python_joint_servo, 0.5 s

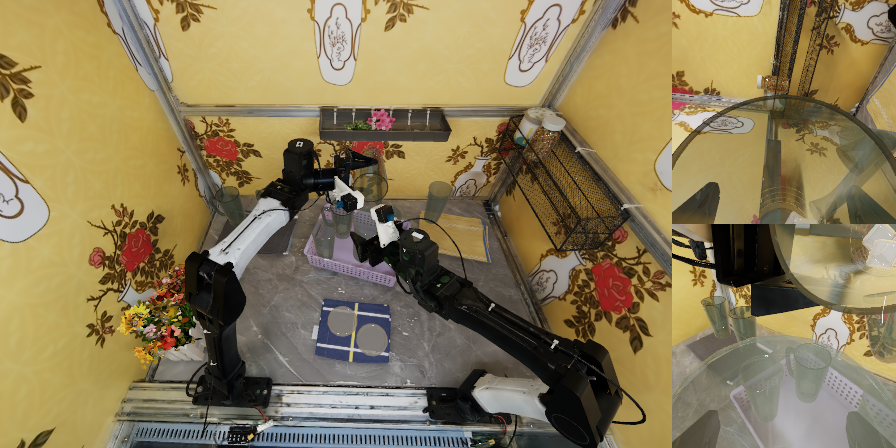R joints 42 73 54 7 7 2, 337 -32 304, 80 56 -21, 57 -82 0, 80. L joints -25 109 106 -4 54 87, 428 -34 400, 21 -98 -7, -16 4 -99, 80. Camera -120 16 883, 63 4 -78, 6 -100 -1
right.servo_j([0.727, 1.279, 0.948, 0.121, 0.118, 0.033])
right.gripper.move(0.080)
left.servo_j([-0.439, 1.904, 1.857, -0.066, 0.942, 1.520])
left.gripper.move(0.080)

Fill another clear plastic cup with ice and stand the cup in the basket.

right.gripper.move(0.079)
left.servo_j([-0.455, 1.824, 1.727, 0.094, 0.908, 1.664])
left.gripper.move(0.067)
